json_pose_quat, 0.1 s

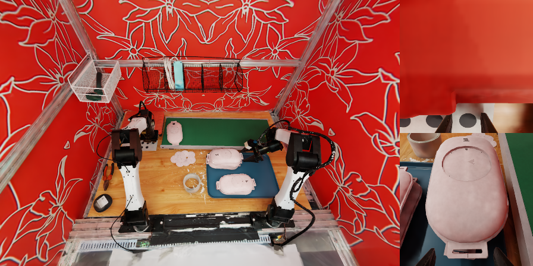R 315 -220 75, -3 83 -55, 100 5 1, 58. L 467 326 19, 19 0 -98, 0 -100 0, 31. Camera -150 61 856, 63 -4 -78, -3 -100 2
{"right": {"position": [0.315, -0.220, 0.075], "rotation": [0.340, -0.608, -0.638, -0.328], "gripper": 0.058}, "left": {"position": [0.467, 0.326, 0.019], "rotation": [0.001, 0.995, 0.000, 0.098], "gripper": 0.031}}

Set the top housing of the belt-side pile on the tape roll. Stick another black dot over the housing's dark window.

{"right": {"position": [0.317, -0.217, 0.074], "rotation": [0.340, -0.605, -0.640, -0.329]}, "left": {"position": [0.462, 0.324, 0.013], "rotation": [0.000, 0.996, 0.000, 0.089], "gripper": 0.030}}
